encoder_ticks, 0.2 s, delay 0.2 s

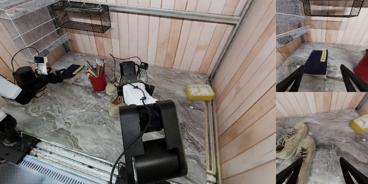R joints 28 79 49 -15 24 25, 362 -195 148, 75 -6 -66, -13 -99 -5, 93. L joints 0 90 14 68 -5 -3, 376 318 134, 99 8 -14, 8 -100 5, 93. Camera -103 -319 636, 65 20 -73, 29 -96 0
2361,2947,2601,1882,2319,2336,93,2049,3068,2206,2826,1996,2009,93

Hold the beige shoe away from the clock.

2473,3282,3116,1282,2170,2598,93,2049,3068,2206,2826,1996,2009,93
